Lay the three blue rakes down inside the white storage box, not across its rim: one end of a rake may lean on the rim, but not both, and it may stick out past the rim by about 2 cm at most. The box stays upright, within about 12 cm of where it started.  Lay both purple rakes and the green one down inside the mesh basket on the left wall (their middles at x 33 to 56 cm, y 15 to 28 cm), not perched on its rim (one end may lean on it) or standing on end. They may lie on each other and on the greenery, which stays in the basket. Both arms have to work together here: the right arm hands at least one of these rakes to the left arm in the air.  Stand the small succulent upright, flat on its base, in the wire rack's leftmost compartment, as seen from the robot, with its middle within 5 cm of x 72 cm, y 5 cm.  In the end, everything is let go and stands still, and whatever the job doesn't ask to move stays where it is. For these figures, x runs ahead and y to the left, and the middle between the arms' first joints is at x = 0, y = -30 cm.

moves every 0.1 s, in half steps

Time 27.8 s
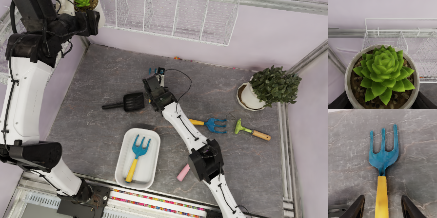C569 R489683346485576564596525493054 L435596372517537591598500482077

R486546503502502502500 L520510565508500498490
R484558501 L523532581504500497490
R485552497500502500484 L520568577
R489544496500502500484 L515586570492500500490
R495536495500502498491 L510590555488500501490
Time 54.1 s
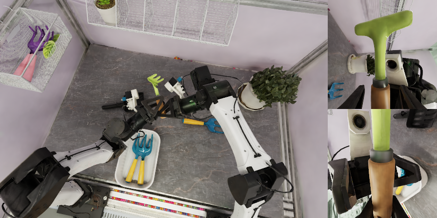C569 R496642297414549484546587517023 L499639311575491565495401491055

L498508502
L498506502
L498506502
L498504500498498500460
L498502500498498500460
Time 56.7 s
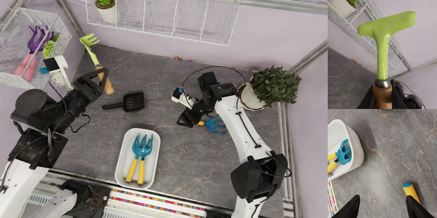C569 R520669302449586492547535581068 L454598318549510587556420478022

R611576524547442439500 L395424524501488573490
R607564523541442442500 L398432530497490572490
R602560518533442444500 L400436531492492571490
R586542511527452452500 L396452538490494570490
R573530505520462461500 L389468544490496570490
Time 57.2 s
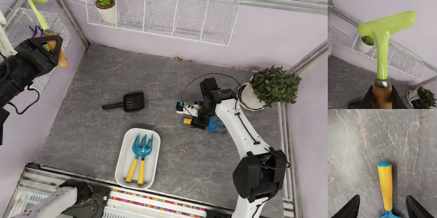C569 R534683304477597498522507597068 L430577326530524592585449486022

R552514503513476473500 L378506550486498568490
R538498504510488481500 L371532556483500567490
R528490506507496486500 L369550556483504565490
R523490501504500489500 L371552558484508561490
R522492497500502492500 L380546554487512556490
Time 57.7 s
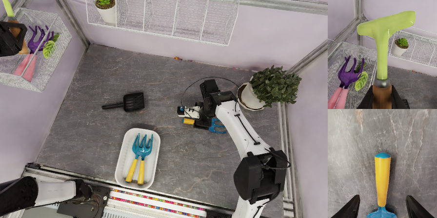C569 R537684304483599502513501599068 L401582339512541590598482495022

R520492496500504492500 L390538550490514551490
R518492496501504494500 L418530538493516542490
R513494495 L441522529495516534490
R507498494 L472510514498514521490
R503504493 L493502506501512512490
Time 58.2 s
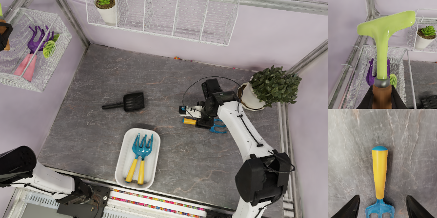C569 R540683305486599504514498599068 L386587345507549587600502492022

R501506494 L502498502502510508490
R499506494 L503494504503508505490
R499504496 L499492506505506505490
R498502498 L500494508505506503490
L498496509
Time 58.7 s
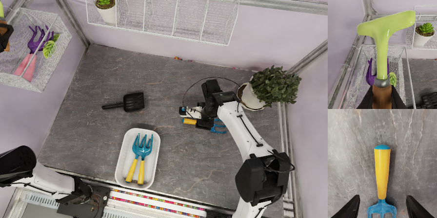C569 R540683304487599502514499599068 L387587345508549587599504488022

L495496507
L497498505
L498496502
L498496502
hold
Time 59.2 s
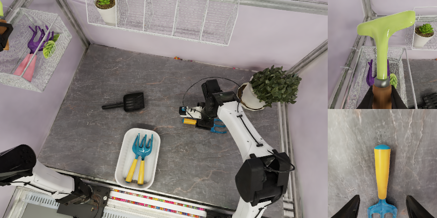C569 R540683304487599502514500599068 L387587346509548587599505487022

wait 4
R498518500 L500524500492498500490
R496538501 L500546500485498499490
R496554501498500500500 L498578500475500497490
R496566499 L498602498467500497490
R495560503 L501608496463500498490
R496560501 L501620496457500499490
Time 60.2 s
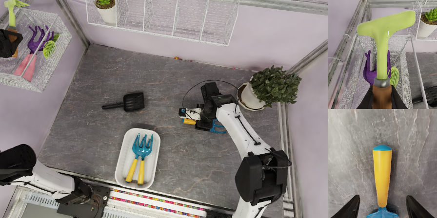C569 R540688304487599503515499599068 L386598346510558581599502486022

R496554501 L501616496459500498490
R498550500 L502608491461500498490
R498542498 L508576488471502498517
R497538496 L510546488482502500517
R497536495 L510528490488502501515
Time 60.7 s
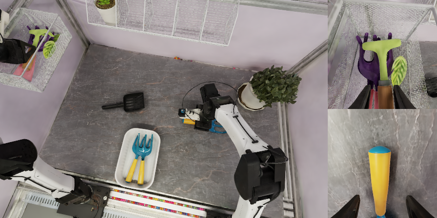C569 R540691305486599504515498599068 L384610347511568572599499486037

R499534494 L510526490487500499500
R499534494494498499460 L510500490496498499500
R498534492494498499460 L508476490504498499500
R498530492494498499460 L508434490518496498500
R499516494496500499472 L508394490531494500500
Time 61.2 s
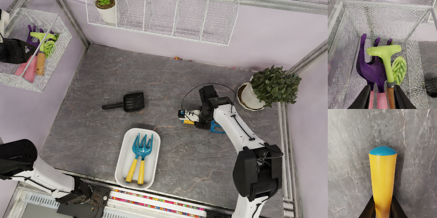C569 R540694304487599502515500599021 L385609347511567574599499486037

R498502500500500500480 L541368479533488501500
R498500500500500500481 L574356464531482502500
R498476500500500500481 L612380438525476501500
R498450498 L633408421520470500500
R476426491498512498490 L623446413516466497500
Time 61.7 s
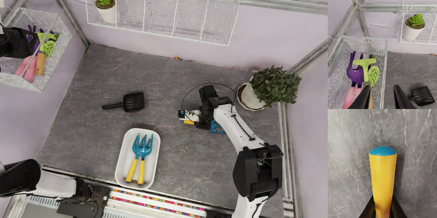C569 R540693303487599501515502599021 L405590339505555583600503491037

R454404483497526496490 L600464422517462494500
R416396471497546495490 L562484446515464493500
R393392457496564493490 L535496464512466491500
R383384451500580490490 L505496485509472494500
R383378451504590489490 L488494492507478496500
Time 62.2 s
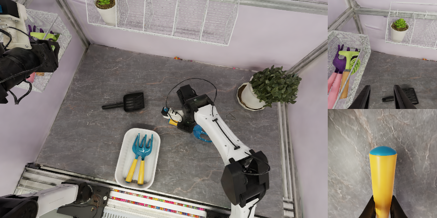C569 R519683297491600497540506591021 L421588330498550587600501502037

R390378452506596491490 L483490495505484497500
R398382450509600492490 L486492493504488497500
R405404438509602492490 L490494490504490497500
R411428427507602492490 L492496491504492497500
R411468425507602494490 L494496491502494500500
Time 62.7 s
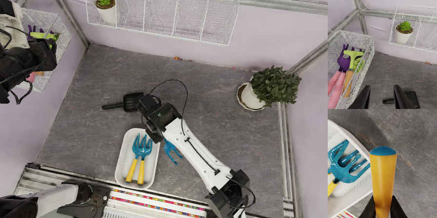C569 R494669284495600503580502560021 L419587330494549587600501507037

R404494434509604496490 L494494493
R400514451512602499490 L497496496
R399526466515600501490 L502498498
R423520481515586503490
R441506494517572505490
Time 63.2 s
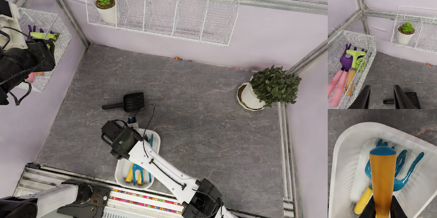C569 R473676269500600506599499514021 L418587329492548587600501509037

R475488507515550503490
R494476520515532503490
R505474523514518499490
R508474521512512499490
R508474519512508499490
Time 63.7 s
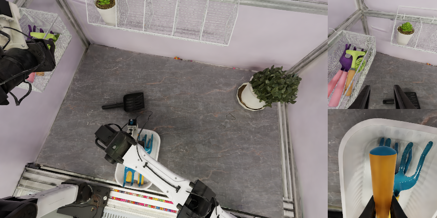C569 R470676269500600509600500498021 L418587329492548587600501508037

R508476519510506498490
R506478517510504498490
R505480513508502500490
R506494507
R506500501
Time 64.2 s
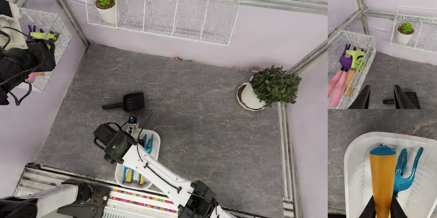C569 R471674271501599513600500496021 L418587329492548587600501508037

hold
hold
R500494498
R496492501
R496490501
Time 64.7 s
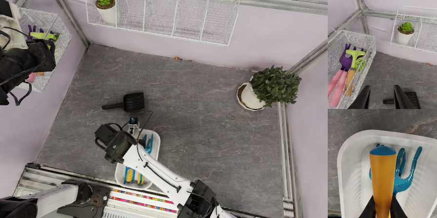C569 R471675271502599513600498496021 L418587329492548587600501508037

R496488501
R496488501
R498490500
R498490500
R498492500
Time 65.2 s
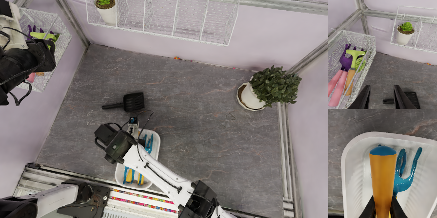C569 R471674271501599514600500496021 L418587329492548587600501508037

R500496498
hold
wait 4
R500514498
R500526498
R498542500
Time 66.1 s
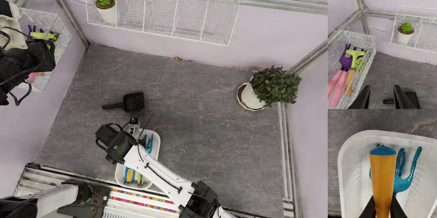C569 R472676270502599513600499496021 L418587329492548587600501508037

R494548501503500504490
R491546504503502505490
R489538506505502505490
R484518510506500507518
R485506507506500507518
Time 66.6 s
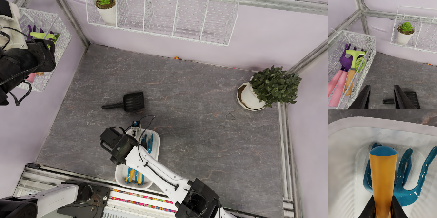C569 R472684270502599513600499496029 L418587329492548587600501508037

R489500504503500505516
R492500502
R496482501
R498464498
R506434501503502504500
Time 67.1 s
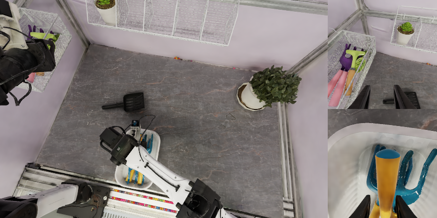C569 R471682271500599515600501496037 L418587329492548587600501508037

R511406502506504509500
R531396504512506518500
R545394509516508525500
R544416503516506525500
R521440504515504523500
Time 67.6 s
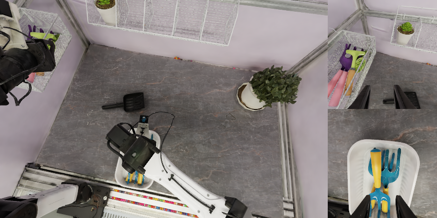C569 R480661271488597523599514493037 L418587329492548587600501508037

R496478503509500514500
R486506503504498507500
R484520503
R488520501
R490516500
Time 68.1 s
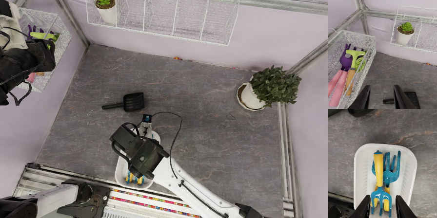C569 R480658271483595527598519493037 L418587329492548587600501508037

R490516500
R492516500
R494514499
R496514499
R498514498
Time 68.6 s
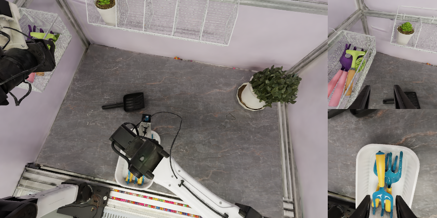C569 R479658271482595527598520493037 L418587329492548587600501508037

R498514498
R498512498
R500508500
hold
hold
